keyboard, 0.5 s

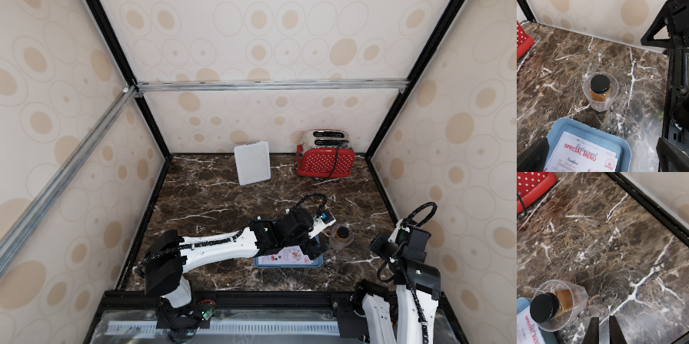R 411 711 282, 22 77 60, 80 22 -56, 9. L 201 675 299, 78 55 30, 35 0 -94, 93. Camera 884, 0 76 64, 100 0 0

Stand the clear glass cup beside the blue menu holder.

esc
